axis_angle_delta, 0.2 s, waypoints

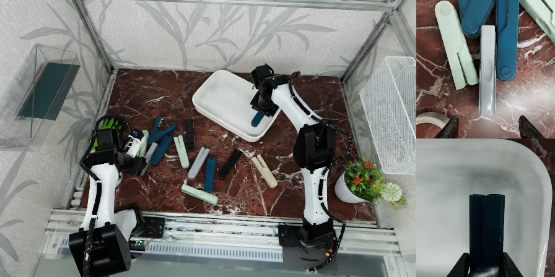R 476 -153 90, 28 -9 -96, -50 -86 -6, 30. L 210 322 96, 40 -14 -91, -32 -95 0, 60. Camera -134 45 950, 47 2 -88, 6 -100 1

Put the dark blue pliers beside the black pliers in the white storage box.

right position: 0.8 0.0 0.6; rotation: -0.14 -0.84 -0.53 3.6; gripper: 1.8
left position: 0.0 0.0 0.0; rotation: -0.56 0.30 -0.77 0.1; gripper: 5.9
